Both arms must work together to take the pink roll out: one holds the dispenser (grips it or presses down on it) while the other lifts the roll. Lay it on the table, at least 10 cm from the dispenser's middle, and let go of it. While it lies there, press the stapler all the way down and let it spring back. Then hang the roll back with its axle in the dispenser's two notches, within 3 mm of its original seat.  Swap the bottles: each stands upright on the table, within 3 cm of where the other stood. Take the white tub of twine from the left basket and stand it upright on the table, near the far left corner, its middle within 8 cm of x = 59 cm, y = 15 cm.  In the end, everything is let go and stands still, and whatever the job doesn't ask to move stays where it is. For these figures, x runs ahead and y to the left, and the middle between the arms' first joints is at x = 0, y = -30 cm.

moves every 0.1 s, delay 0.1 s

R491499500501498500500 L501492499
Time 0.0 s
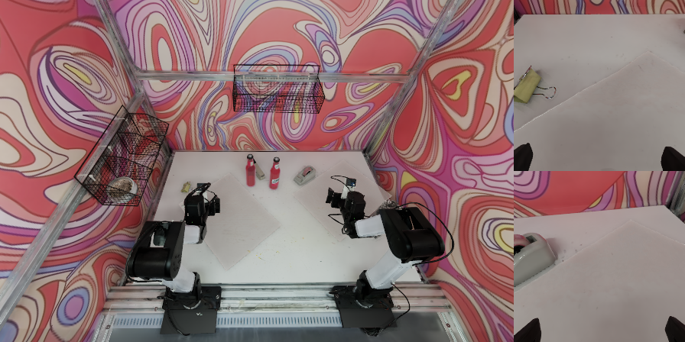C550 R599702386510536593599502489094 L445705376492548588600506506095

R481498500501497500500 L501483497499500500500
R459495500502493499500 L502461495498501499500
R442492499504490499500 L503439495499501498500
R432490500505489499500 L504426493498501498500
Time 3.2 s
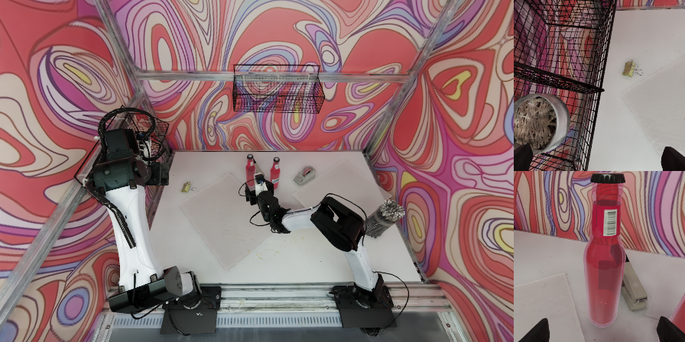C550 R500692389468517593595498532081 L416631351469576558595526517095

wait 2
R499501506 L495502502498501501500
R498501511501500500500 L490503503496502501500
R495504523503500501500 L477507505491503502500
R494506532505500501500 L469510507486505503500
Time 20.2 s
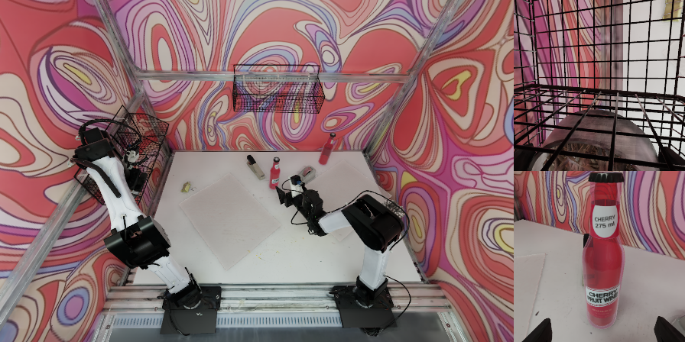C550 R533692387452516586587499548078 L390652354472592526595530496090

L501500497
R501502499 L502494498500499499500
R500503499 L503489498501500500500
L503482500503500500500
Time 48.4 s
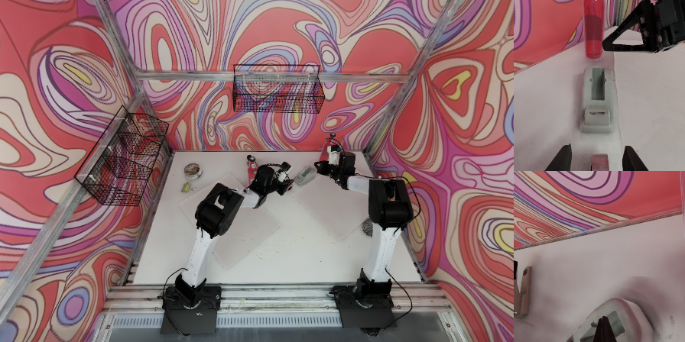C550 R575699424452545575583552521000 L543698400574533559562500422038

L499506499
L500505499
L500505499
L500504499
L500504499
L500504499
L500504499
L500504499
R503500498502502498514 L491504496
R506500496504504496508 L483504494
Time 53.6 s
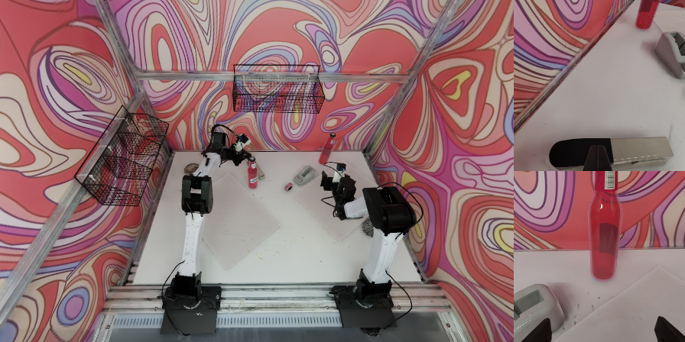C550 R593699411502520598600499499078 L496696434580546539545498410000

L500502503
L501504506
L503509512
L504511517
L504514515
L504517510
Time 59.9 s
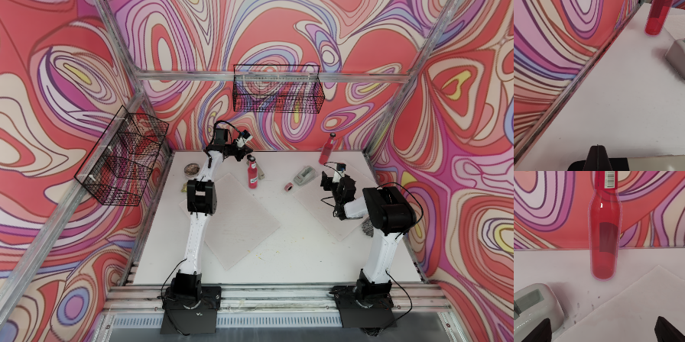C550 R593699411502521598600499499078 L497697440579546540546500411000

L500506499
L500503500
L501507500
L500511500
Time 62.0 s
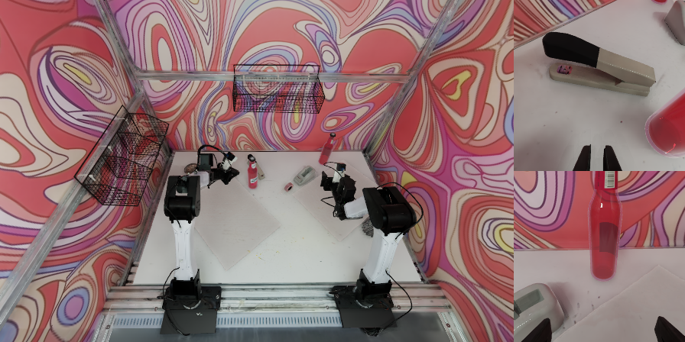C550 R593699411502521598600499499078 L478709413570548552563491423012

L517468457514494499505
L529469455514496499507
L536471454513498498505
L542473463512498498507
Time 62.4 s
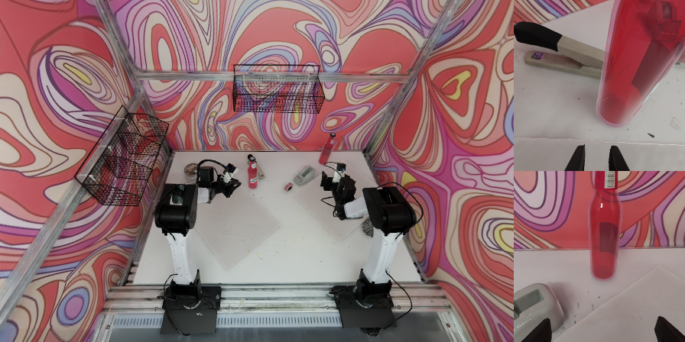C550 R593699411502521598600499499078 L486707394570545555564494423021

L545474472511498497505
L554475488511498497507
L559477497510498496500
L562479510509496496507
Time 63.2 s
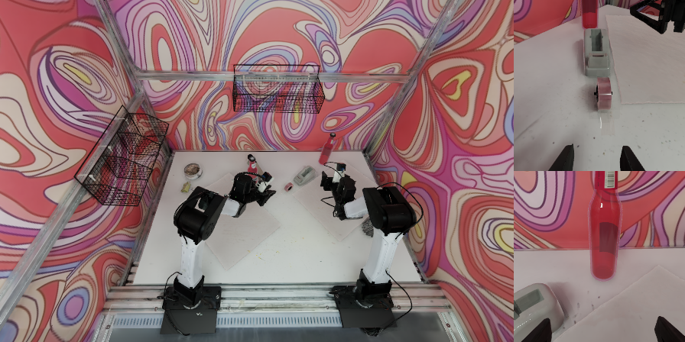C550 R593699411502521598600499499078 L530703390577537553557499418036

L529491521503492497500
L512493515502492497500
L502493512502493498500
L498494508501494498500
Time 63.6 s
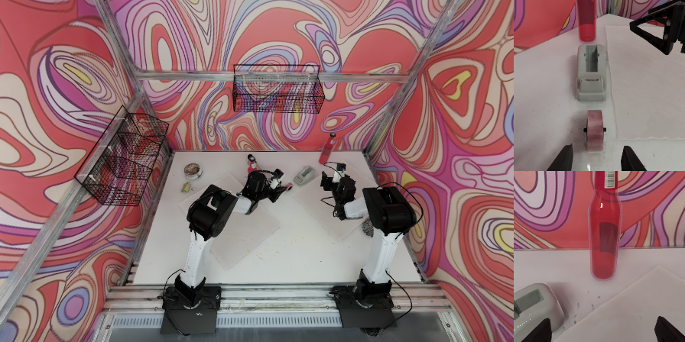C550 R593699411502521598600499499078 L535702393575536555559499420036

L498493506502495498500
L499493505502496499500
L499493505502496499500
L500493504502497499500
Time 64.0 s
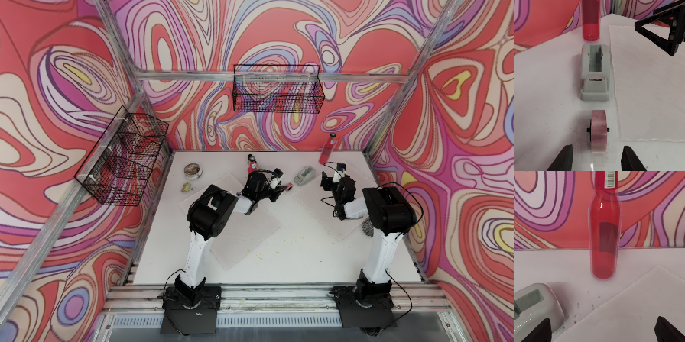C550 R593699411502521598600499499078 L535703393574536557561499421036

L501493503502498498500
L501493502
L501494501
L501496500
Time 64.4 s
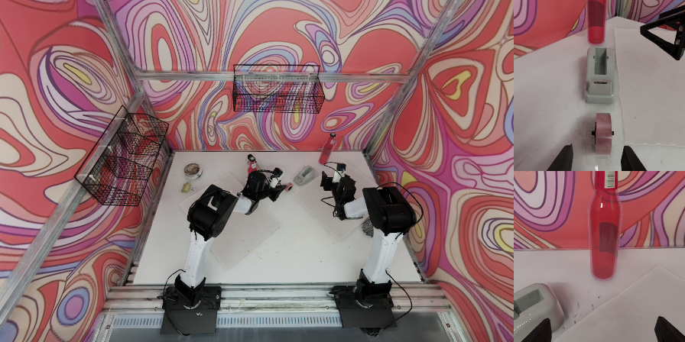C550 R593699411502521598600499499078 L535701394573534559563499422036

L501498499
hold
hold
hold
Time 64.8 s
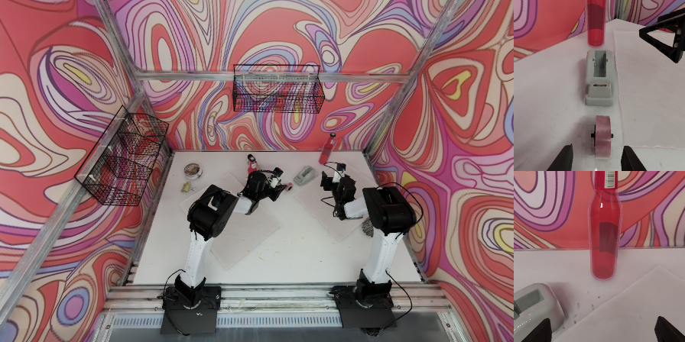C550 R593699411502521598600499499078 L535701394574534559563500422036

hold
L503502503
L508505506
L516511511500499501500
L522519514499498501500
L520527513498498502500
L515530511497498502500
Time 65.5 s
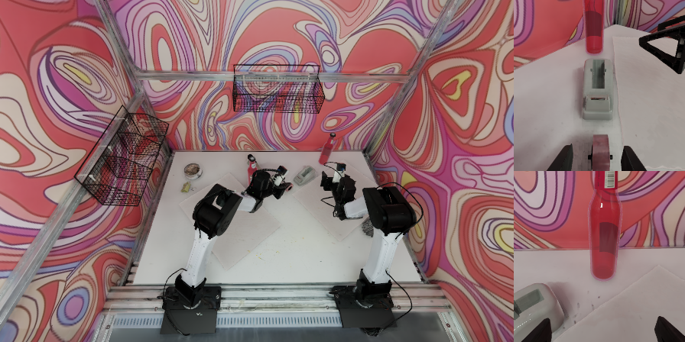C550 R593699411502521598600499499078 L542703398574532559562501422036

L508529509498498501500
L503526507498498501500
L501521504
L501515503
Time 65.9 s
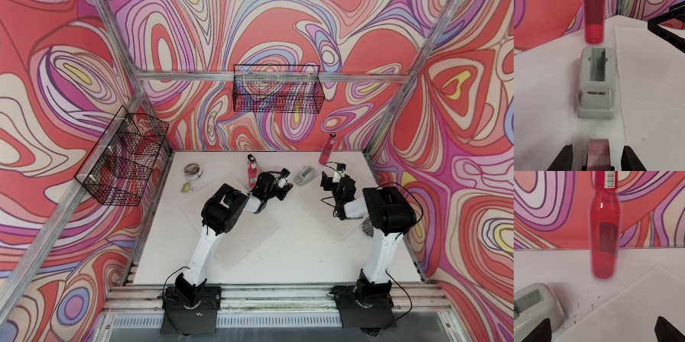C550 R593699411502521598600499499078 L544710400573534560563500423036

L501508503
L501505502
L501506501
L500507501
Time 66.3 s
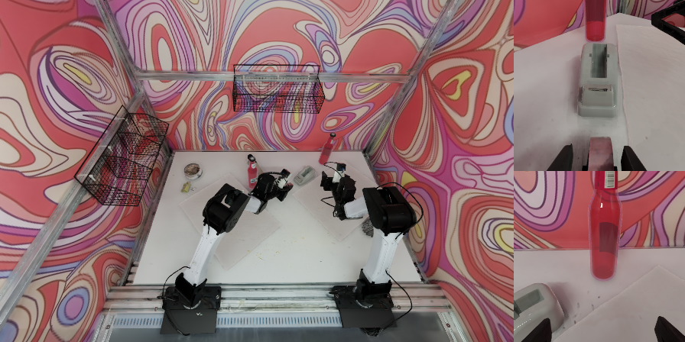C550 R593699411502521598600499499078 L544710400573533560564500423036

L500507501
L500506500499500501495
L500503500500500500495
hold
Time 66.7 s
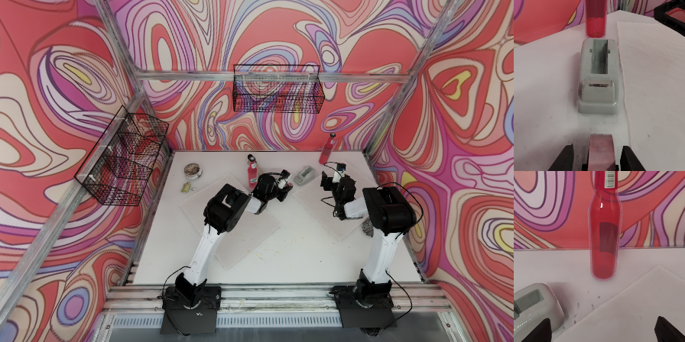C550 R593699411502521598600499499078 L544712400573534560564500423032

hold
hold
hold
L500500500500500500476
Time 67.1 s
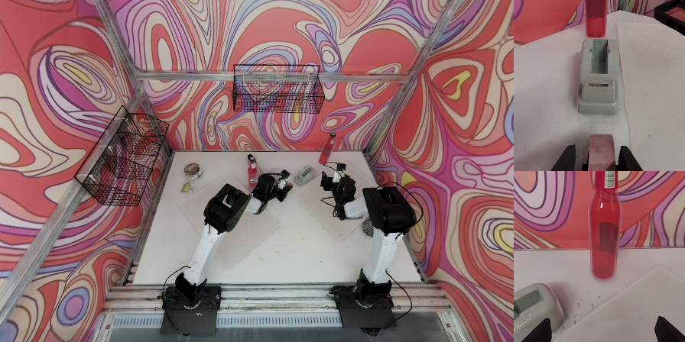C550 R593699411502521598600499499078 L544712400573534560564500423032

L500500500500500500476
L500500500500500500489
L500500500500500500493
L500500500500500500493
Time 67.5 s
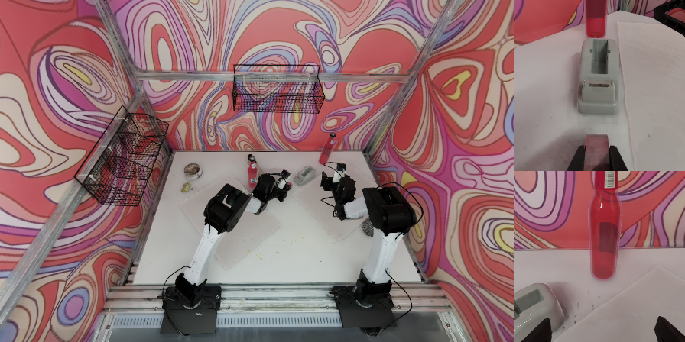C550 R593699411502521598600499499078 L544712400573534560564500423016

L500500500500500500493
L500499500
L500498500
L500482500
L500467500
L500455500
L500444499
L501447501
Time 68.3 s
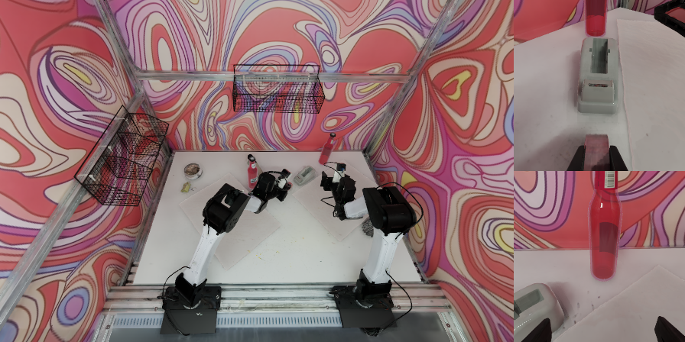C550 R593699411502521598600499499078 L544708400572536559564499423016

L500459501
L499476499
L498487497
L498486497
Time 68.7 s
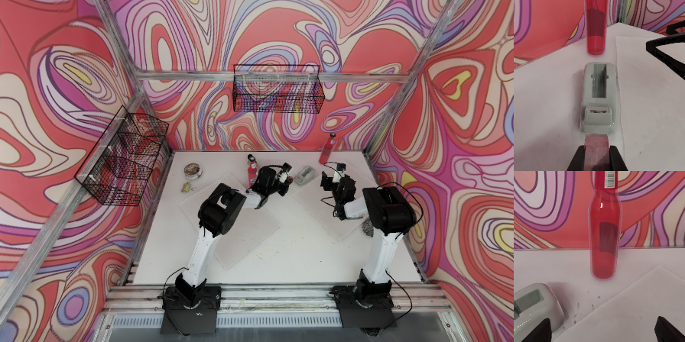C550 R593699411502521598600499499078 L544702401572535560564499423016

L499484498
L499484498
L499485499
L499491499
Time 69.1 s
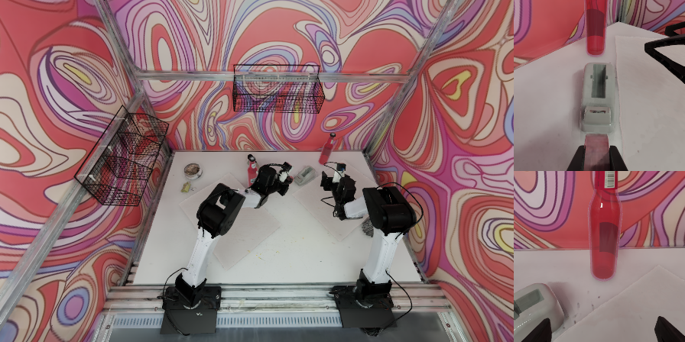C550 R593699411502521598600499499078 L544698401573534560564500423016

hold
L499506499
L499506499
L499506499
L500506499
L500505499
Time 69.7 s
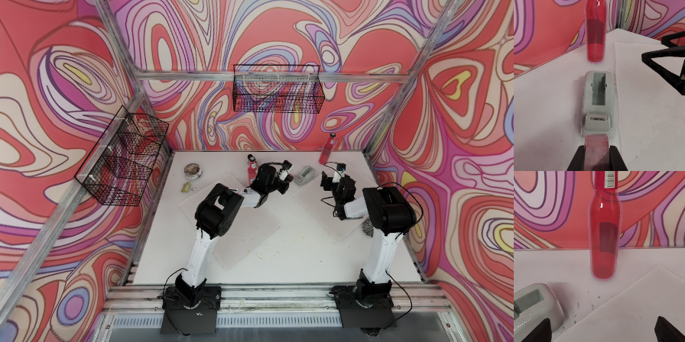C550 R593699411502521598600499499078 L544697400573533560564500423016

L500504500
L500504500
L500503500
L500503500
L503501504
L507499508
L516494518500501501490
L525490527
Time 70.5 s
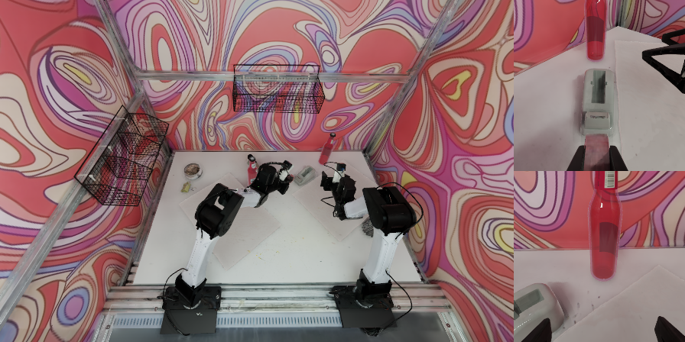C550 R593699411502521598600499499078 L545695402573533560564500423016

L534495527
L538506522499502502490
L536518516497501503490
L532523513496501504490
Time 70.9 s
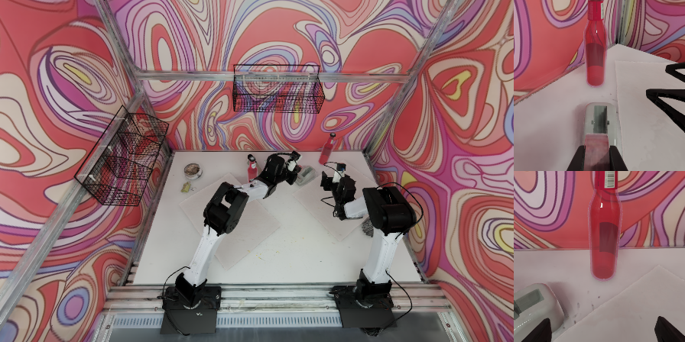C550 R593699411502521598600499499078 L557690410575530560562502422016

L523524513496500504490
L517519515497499503490
L510515513
L507513511
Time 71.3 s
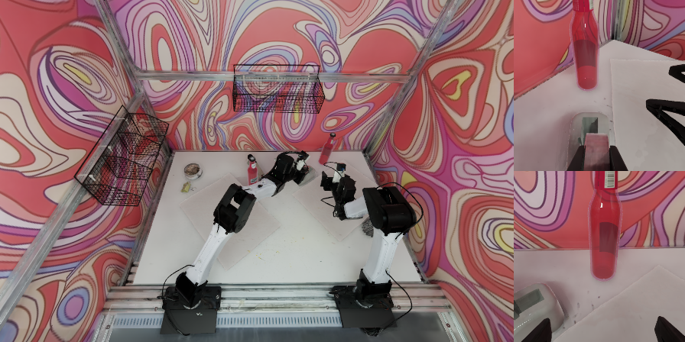C550 R593699411502521598600499499078 L564694414574533559562502421016

L505512506
L504510504
L503509503
L503508503
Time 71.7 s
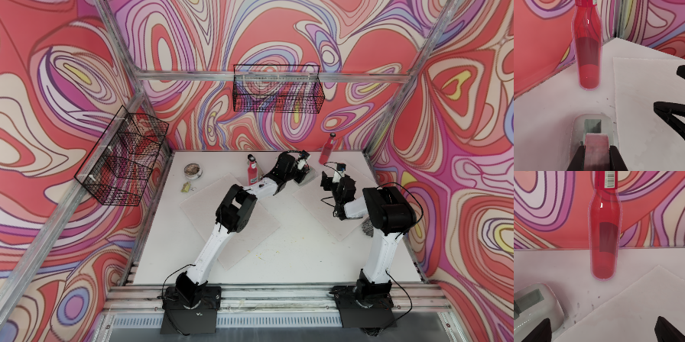C550 R593699411502521598600499499078 L564696414573534559562501422016

L503507503
L503507503
L502507502
L501505501
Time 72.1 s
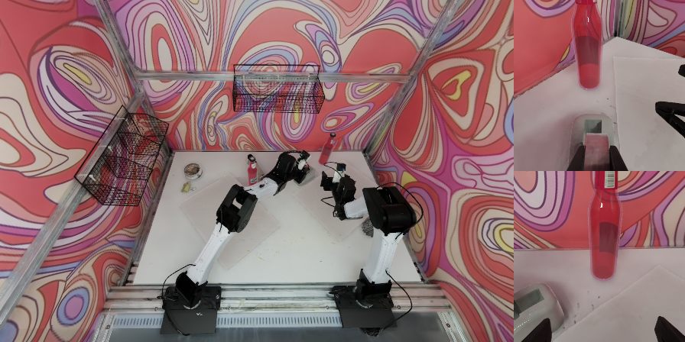C550 R593699411502521598600499499078 L565698415573535559562501422016

hold
L501498501
L501496501
L500498500
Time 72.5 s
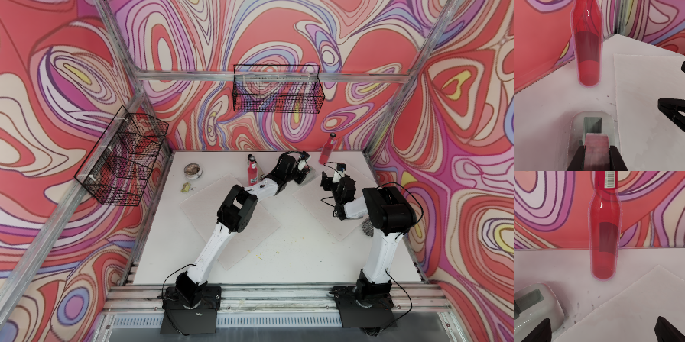C550 R593699411502521598600499499078 L565697415573534559562501422016

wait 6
L502502503
L503502506
L507503511
L510502516501500500490
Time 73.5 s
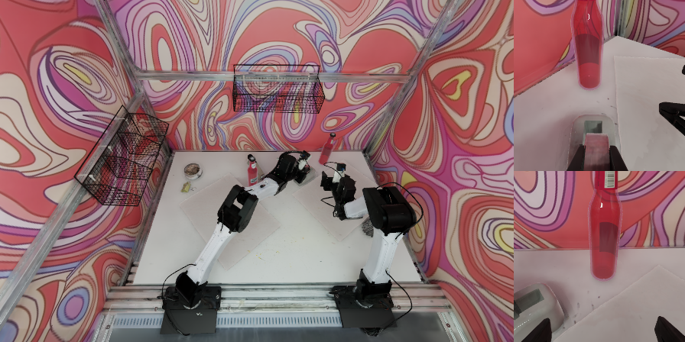C550 R593699411502521598600499499078 L567698417573534559562501422016

L508504514
L505508510
L501512505
L500513504
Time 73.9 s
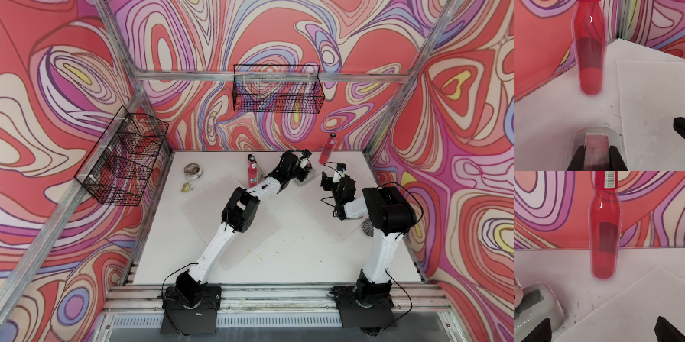C550 R593699411502521598600499499078 L569700420573533559562502422016

L499511503
L499507503
L499502504
L499498504
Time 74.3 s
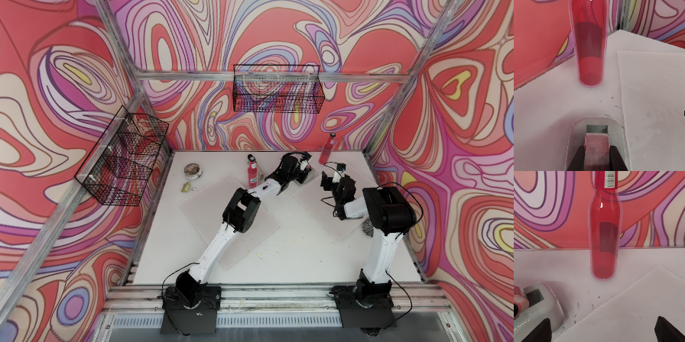C550 R593699411502521598600499499078 L569704420573535559562501422016

L499497504
L499496504
L499496504
L499496504
L499496504
L500496503
L500495502
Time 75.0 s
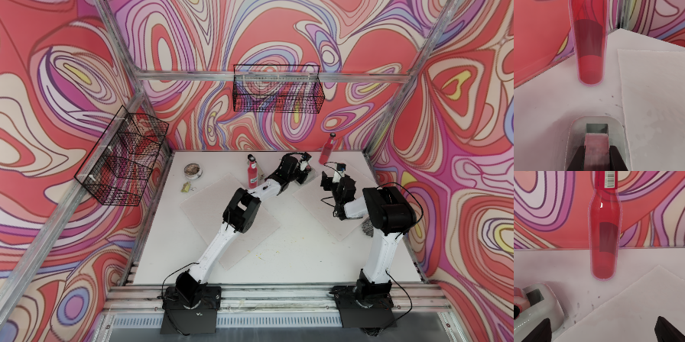C550 R593699411502521598600499499078 L569704420573535559562501422016

L500495501
L500497501
L500498500
hold
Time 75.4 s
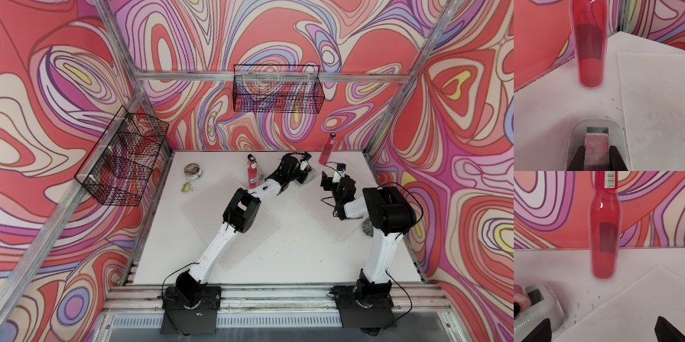C550 R593699411502521598600499499078 L569704420573534559562501422016

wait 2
L500500500502501502490
L500500500504500504490
L499501500506500505490
L499501500507500506490
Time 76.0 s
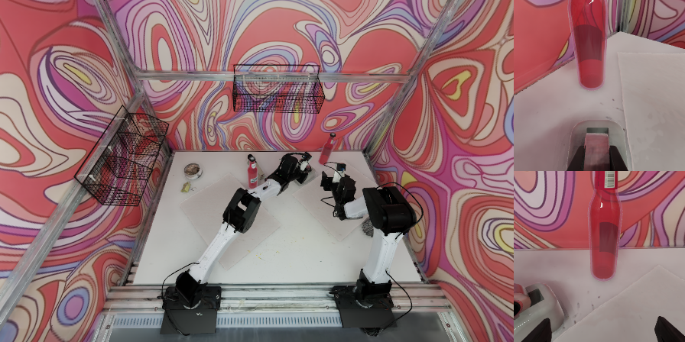C550 R593699411502521598600499499078 L569703420573534559562505421016

L498505501505499505490
L497508501504499504490
L496511502502498502490
L496514502
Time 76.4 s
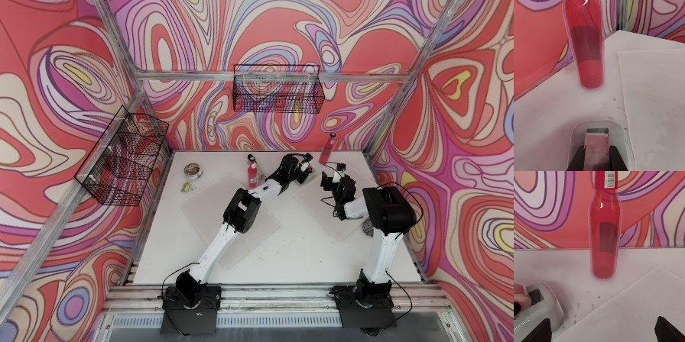C550 R593699411502521598600499499078 L569703420573533560560510421016

L497516501
L497517501
L496517500
L496517500499498502490
